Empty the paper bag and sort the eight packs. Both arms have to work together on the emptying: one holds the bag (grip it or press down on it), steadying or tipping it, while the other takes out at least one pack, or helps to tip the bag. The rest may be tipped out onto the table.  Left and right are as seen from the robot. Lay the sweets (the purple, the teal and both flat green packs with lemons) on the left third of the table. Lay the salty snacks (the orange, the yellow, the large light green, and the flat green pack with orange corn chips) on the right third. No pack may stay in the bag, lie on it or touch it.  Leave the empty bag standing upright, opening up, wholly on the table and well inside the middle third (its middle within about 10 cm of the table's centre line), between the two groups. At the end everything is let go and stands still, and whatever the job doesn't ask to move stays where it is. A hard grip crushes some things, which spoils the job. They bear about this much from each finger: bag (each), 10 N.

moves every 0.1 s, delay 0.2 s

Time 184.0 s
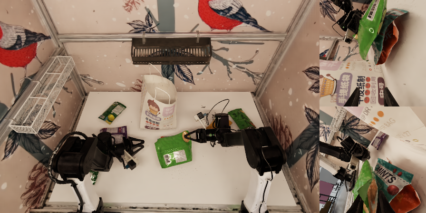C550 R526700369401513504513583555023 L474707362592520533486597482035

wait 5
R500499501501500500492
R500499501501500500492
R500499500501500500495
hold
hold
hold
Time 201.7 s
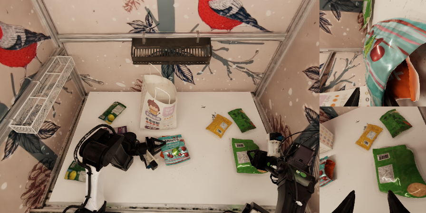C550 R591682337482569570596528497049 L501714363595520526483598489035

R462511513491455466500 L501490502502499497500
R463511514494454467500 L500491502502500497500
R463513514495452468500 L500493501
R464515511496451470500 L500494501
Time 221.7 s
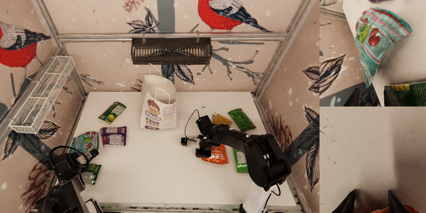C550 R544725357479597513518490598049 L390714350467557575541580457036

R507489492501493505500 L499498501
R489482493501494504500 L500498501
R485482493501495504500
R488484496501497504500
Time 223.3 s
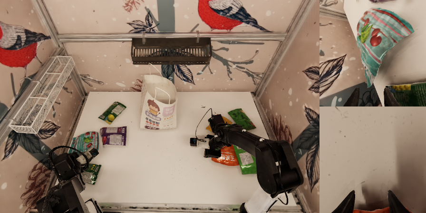C550 R550720355474596513513490599049 L390713350467556576541581458036

R498478498 L507481496501501499500
R498463494 L514470492501502498500
R499453490 L520468490500503495500
R502452479 L529469491498505492500
R505456470497500499500 L536475490496506489500
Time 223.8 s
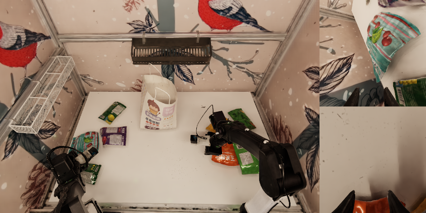C550 R550712356473595515514488598049 L391705349465551579539584462036

R509462461495501498500 L542483489494506487500
R511465458495501498500 L543486488494505486500
R510471463495501498500 L537491488493503487500
R509476468495501498500 L528492488494500490500
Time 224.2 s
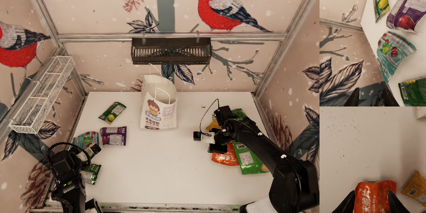C550 R550696349472595517513486598049 L402692347474549583539584463036

R506489479495501498500 L514499490494497493500
R504498487496501498500 L504501492495496496500
R502503493496500498500 L497501494496496498500
R501504497 L496497497497497499500
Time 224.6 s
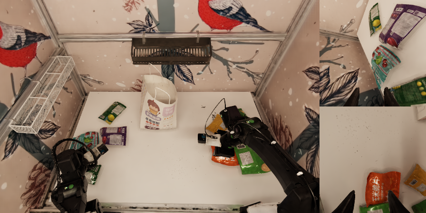C550 R552687341473595516514487598049 L412689345483553583544580459036

R500503498 L496495498
R500503500 L496493499
R500503500 L497496500
R500503501 L498500500
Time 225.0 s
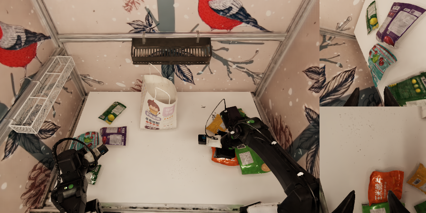C550 R553687340473595514513489599049 L412689344482555582546578458036

R500503501
R500502501
hold
hold
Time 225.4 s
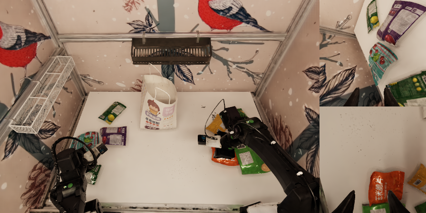C550 R552688340473595513513490599049 L411689344481556581547577457036

hold
hold
hold
hold
hold
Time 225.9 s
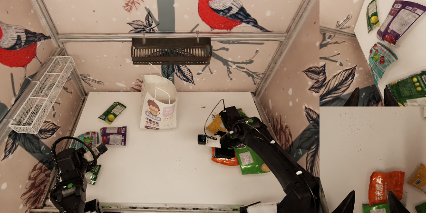C550 R552688340474596513513490599049 L411689344481556581547577457036

hold
hold
hold
hold
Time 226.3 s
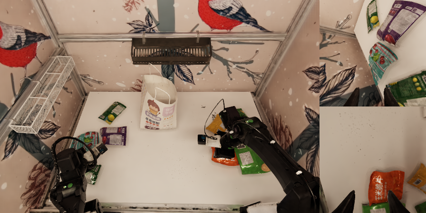C550 R552688340474596513513490599049 L411689344481556581547577457036

hold
hold
hold
hold
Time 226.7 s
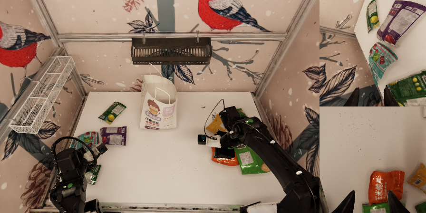C550 R552688340474596513513490599049 L411689344481556581547577457036

done
